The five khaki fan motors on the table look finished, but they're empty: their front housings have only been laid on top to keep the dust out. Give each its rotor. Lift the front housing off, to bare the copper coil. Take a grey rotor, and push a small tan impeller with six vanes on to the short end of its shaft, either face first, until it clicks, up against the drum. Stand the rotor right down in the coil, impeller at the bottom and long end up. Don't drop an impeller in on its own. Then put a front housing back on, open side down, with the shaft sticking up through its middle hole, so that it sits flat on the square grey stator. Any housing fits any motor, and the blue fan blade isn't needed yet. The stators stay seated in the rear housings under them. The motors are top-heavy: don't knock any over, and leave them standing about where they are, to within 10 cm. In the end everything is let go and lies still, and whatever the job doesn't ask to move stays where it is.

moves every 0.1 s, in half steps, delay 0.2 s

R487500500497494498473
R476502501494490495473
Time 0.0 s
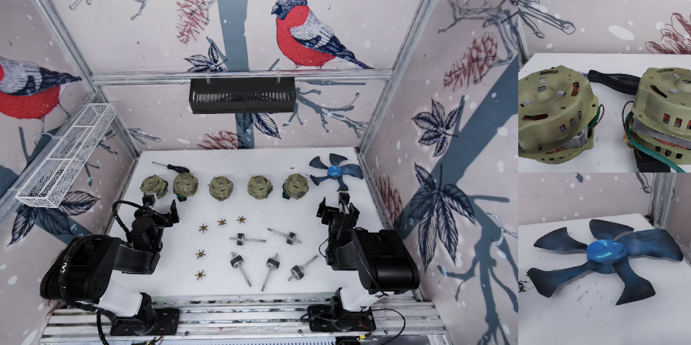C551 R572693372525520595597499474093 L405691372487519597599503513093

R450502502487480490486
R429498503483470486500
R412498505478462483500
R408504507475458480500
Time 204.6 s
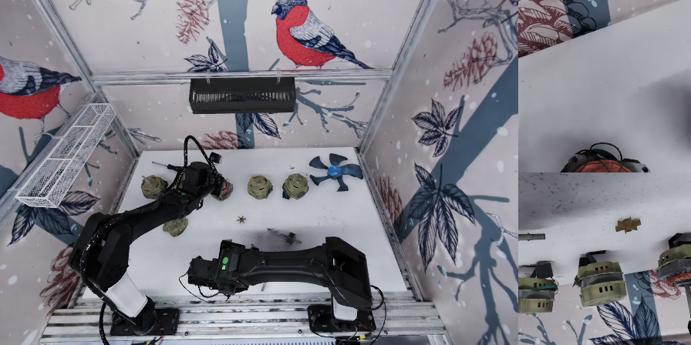C551 R484682326506565576403486520064 L460680394527551581593509463008

L497508500
L497506500
hold
hold
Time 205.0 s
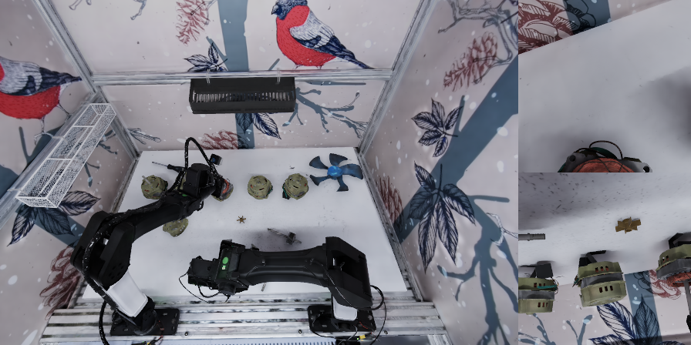C551 R484682326506565576403486520064 L460682395527551581593509463008

hold
R503500505500504503529 L497502500499502502525
R509500512499508507529 L497502500499502502525
R517500521499516514514 L498504499499500502518
R523500526497522523500 L498512493495500503500
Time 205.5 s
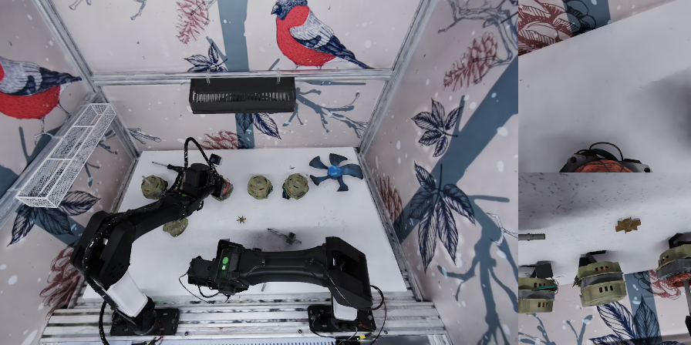C551 R484682326506565576403486520085 L460682395528550582592509463022

R534500532495532532500 L498508486492500504500
R539500531495536539500 L498500480492502504500
R539494531495538545500 L496482469492502504500
R538494533494538546500 L494462459495502503500
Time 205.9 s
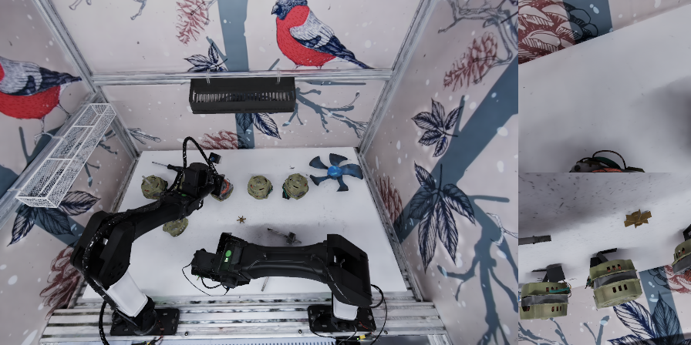C551 R487683330510565575407479530092 L459681396528549583592510463031

R536496531494538549500 L475438460496496502500
R534498532494538549500 L455432467497490500500
R530498526494534546500 L434446484494484501500
R524498524495532545500 L420460498493480502500
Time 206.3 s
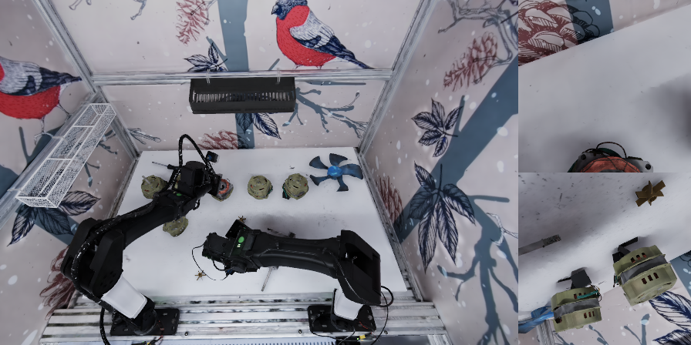C551 R493683337512568572420463548092 L458675392528549583592510463031

R521498519495526539500 L415470507493478502500
R519498518496526538500 L415482507493478502500
R518496519496526538500 L414490509493478502500
R518496519496526538500 L412492512494478501500
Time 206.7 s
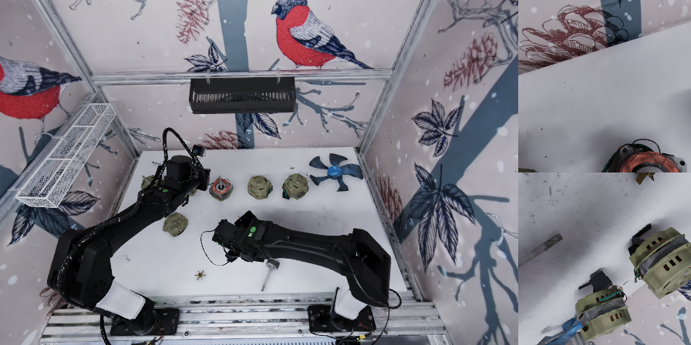C551 R498683341512571569436452560092 L446669393520550584595510472031

R519496520496526540500 L413500513497476500500
R521496522498528542500 L418508514498478499500
R516496518497524539500 L433514511498482499500
R518494522498528542500 L444520509498484499500
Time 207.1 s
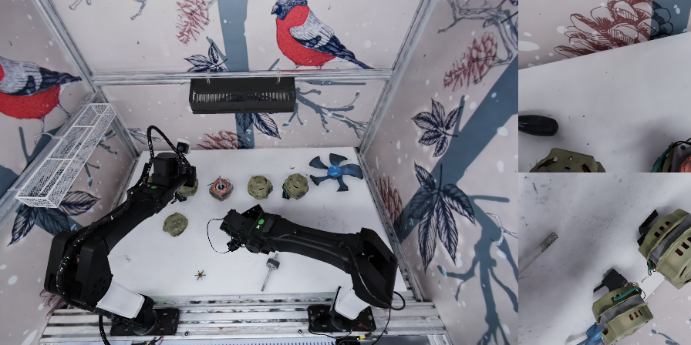C551 R502683345512573567452445569092 L432669396510551585598510483031

R520494526497530546500 L455530508497488500500
R525494533497536549500 L473532502494492501500
R525494533498536552500 L484530500494494501500
R521494532499536553500 L495524496494496501500
